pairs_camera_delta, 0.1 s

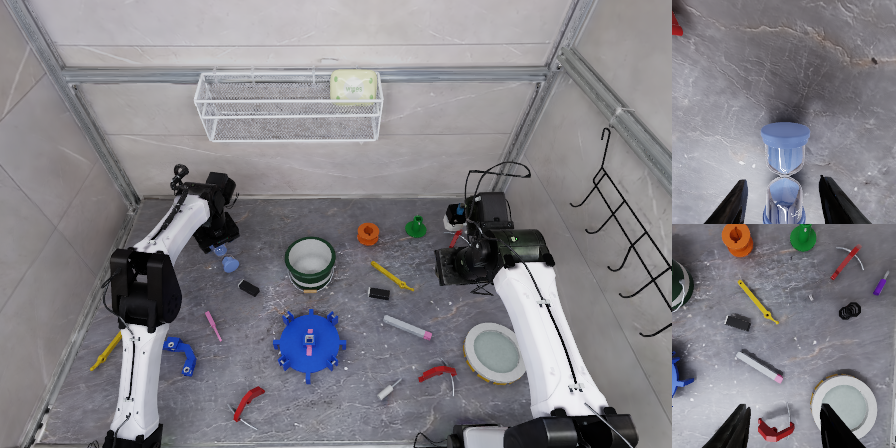R 235 93 769, -5 24 97, 99 -8 8, 50. L -320 55 1037, -17 46 87, 80 -46 40, 51. Camera 885, 0 -65 -76

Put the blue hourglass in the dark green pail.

R: grip=-1 | L: position x=-2 y=+9 z=+16 rotation rx=-0.1 ry=+0.2 rz=+0.1 grip=-1
